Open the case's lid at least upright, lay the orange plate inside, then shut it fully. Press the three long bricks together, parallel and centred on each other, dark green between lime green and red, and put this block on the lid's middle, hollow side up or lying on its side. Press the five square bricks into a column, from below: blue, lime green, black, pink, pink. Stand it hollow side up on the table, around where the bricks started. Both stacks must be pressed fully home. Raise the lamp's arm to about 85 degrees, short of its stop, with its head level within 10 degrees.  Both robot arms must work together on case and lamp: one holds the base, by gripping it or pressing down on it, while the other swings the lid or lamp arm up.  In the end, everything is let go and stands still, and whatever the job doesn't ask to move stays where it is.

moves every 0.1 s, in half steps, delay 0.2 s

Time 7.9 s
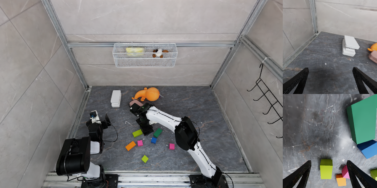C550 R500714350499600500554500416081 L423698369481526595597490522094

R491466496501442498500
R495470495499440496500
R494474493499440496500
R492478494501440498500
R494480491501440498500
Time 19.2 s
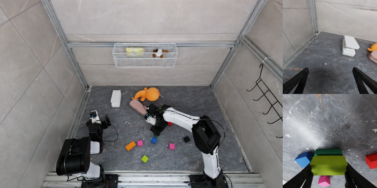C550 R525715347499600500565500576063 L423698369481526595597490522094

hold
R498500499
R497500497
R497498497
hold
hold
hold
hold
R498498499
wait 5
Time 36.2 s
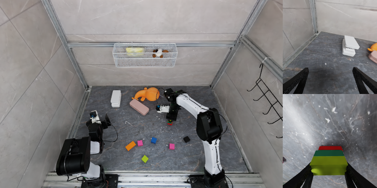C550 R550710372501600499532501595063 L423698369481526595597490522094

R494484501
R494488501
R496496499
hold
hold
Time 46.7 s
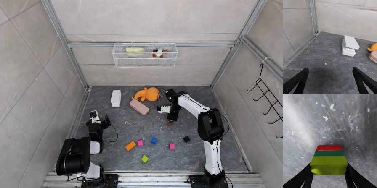C550 R551712372500600501532500595063 L423698369481526595597490522094

R498498500500500498519
R498500500500500498517
hold
hold
hold
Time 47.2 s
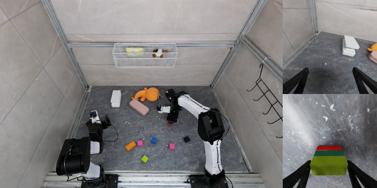C550 R551712372500600500532500595080 L423698369481526595597490522094

R492468494500498498500
R485438489
R463428474500492500500
R446434456500486500500
R436444439498484499500
R453448452502490500500
R451448458505490503500
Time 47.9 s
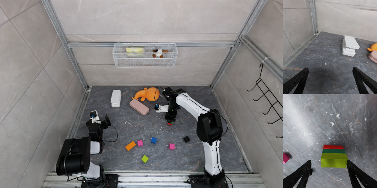C550 R542705366502600497524503597080 L423698369481526595597490522094

R449452459507490504500
R437458452507488504500
R445462460507490504500
R444466458507490504469
R444468458507490504469
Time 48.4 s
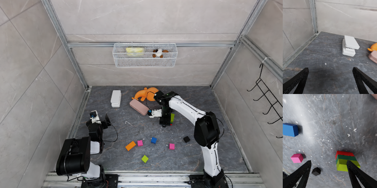C550 R531702357502600497513503599073 L423698369481526595597490522094

R437468452507488504483
R447468459507490504500
R443468458508490506500
R441468461508490506500
R434470456506488507500
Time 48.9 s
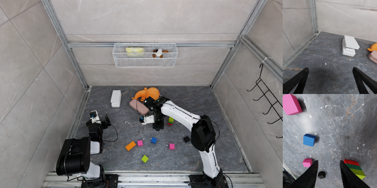C550 R520702348503600497504503600050 L423698369481526595597490522094

R444474464505490505500
R445486460503490503500
R444502458500490502500
R435512452500488500500
R447512459500490500500
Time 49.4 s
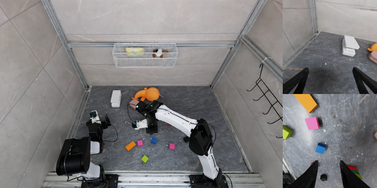C550 R509698341500600500495500600050 L423698369481526595597490522094

R450526463500490500500
R458536471500494500500
R455544476500494502500
R456544478503494503500
R465532482503496503500
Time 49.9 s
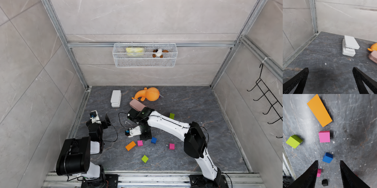C550 R500704333502600499486501599050 L423698369481526595597490522094

R477530489
R485534496
R491538496500500500500
R490536494
R490532492
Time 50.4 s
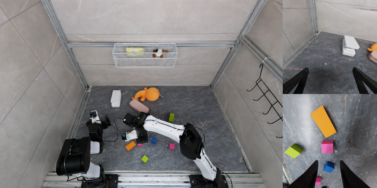C550 R496709331500600500483500599050 L423698369481526595597490522094

R488528493
R489528490
R492530492
R494526491
R494520493
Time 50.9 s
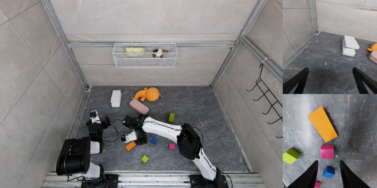C550 R495713330500600500482500598050 L423698369481526595597490522094

R495514495
R497512495
R499512494
R499512494
R499510494
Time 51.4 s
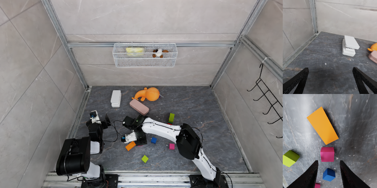C550 R494714330500600500483500598050 L423698369481526595597490522094

R499508496
R500504498
hold
hold
hold
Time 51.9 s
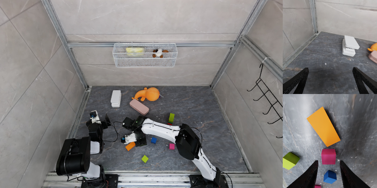C550 R494715329500600500483500599050 L423698369481526595597490522094

R500508500
R500516498
R498520499
R498516499
R496514501
R496514501
R496516501
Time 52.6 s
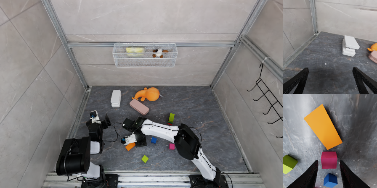C550 R494718329501600500483500599050 L423698369481526595597490522094

R498518500
R498512500
R496506501
R496500501
hold
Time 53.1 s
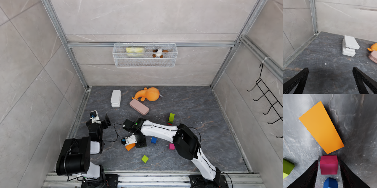C550 R494721329501600500483500599050 L423698369481526595597490522094

hold
hold
R498500499500498502460
R498500499500498502460
R500500500500498502469
R500500500500500500470
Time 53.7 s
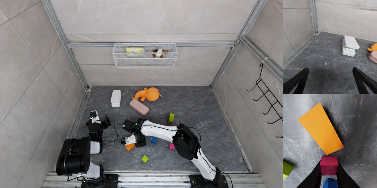C550 R494721329500600500483500599030 L423698369481526595597490522094

R501500498500500500470
hold
R502466500
R506432501
R535402518500504500490
R561378539501508504490
R579380545503512503490
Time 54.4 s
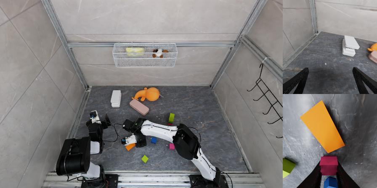C550 R495719329502600499483501599030 L423698369481526595597490522094

R587388551503512505490
R586408541503510503490
R567438523
R573454511500506498490
R581462505500508500490
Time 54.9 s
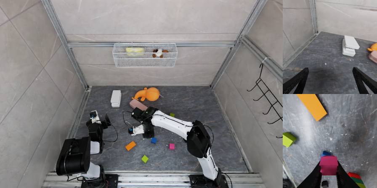C550 R509703337500600500493500600030 L423698369481526595597490522094

R596460503502510501490
R572454509505508505490
R563466503508508508490
R562484491508508506490
R577498479505510505490
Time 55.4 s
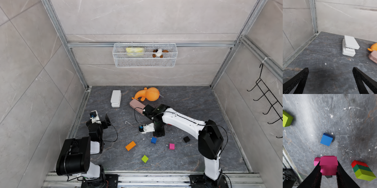C550 R524701337502600498499502600030 L423698369481526595597490522094

R555490491508510506490
R545494491510510508490
R539504484511508510490
R545512475508510506490
R538508480508512508490
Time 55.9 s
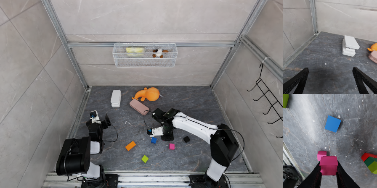C550 R537705329503600497504503600030 L423698369481526595597490522094

R518496498510510508490
R511498503510508508490
R508500506508508508490
R513502503508508506490
R511498503508508506490
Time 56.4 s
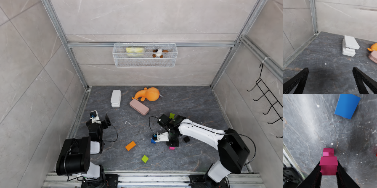C550 R543711324503600497507503600030 L423698369481526595597490522094

R508494506508508506490
R506492507508506506490
R506494507508506506490
R508494506506506507490
R506492507506506507490
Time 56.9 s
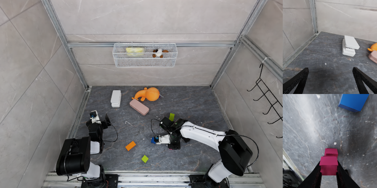C550 R545714322503600497508502600030 L423698369481526595597490522094

R502486510506506507490
R498484511506506507490
R498482511505506505490
R498482511505504505490
R500482508505504505490
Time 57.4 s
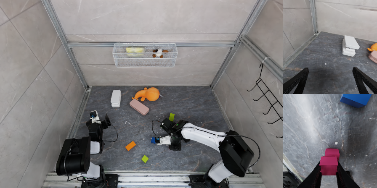C550 R546715322502600498509502600030 L423698369481526595597490522094

R500482508505504505490
R500484508505504505490
R501490506
R500496502
hold
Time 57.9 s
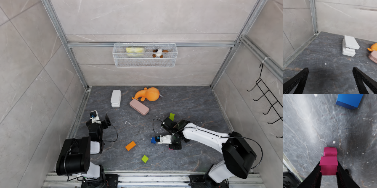C550 R546713323500600500511500599030 L423698369481526595597490522094

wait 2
R499504502500502500490
R499510504
R499512504
R499514504
R500514500
R502514500
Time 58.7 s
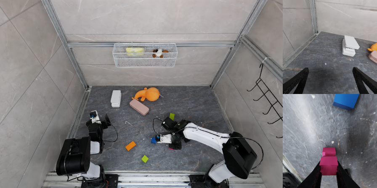C550 R545713324499600502512499599030 L423698369481526595597490522094

R501514498
R501514498
R503514497
R503512497
R502510500
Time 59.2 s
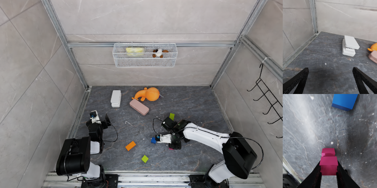C550 R545714324499600502512499599030 L423698369481526595597490522094

R500506500
hold
hold
hold
R500502500
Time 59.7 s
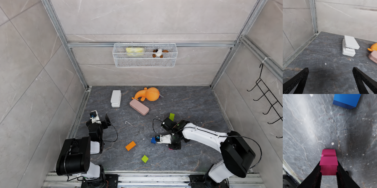C550 R546715324500600501512499599030 L423698369481526595597490522094

R500504500
R503508497498500499490
R507510494497500497490
R505508495
R503506495
R505506495
R505506495
R505506495
R505506495
R505506495
R505506495
R505506495
R503506495
R518508481492500492490
R531510466484500485490
R531510466484500485490
R529510468484500485490
R520510479489500490490
R508512490495500495490
R508512490495500495490
R513518485492500494490
R518524481489500490490
R518522481489500490490
R521522478489500490490
